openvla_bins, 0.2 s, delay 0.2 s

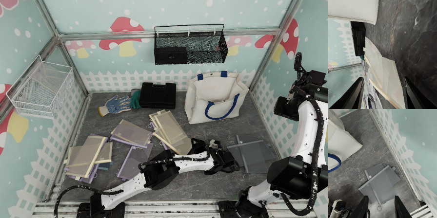R 494 17 737, 23 23 95, 89 34 -30, 37. L 161 187 936, -30 -40 87, 23 85 47, 54. Camera 886, -1 -64 -77

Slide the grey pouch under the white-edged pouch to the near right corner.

128 128 128 128 128 128 100 127 119 111 123 138 146 149
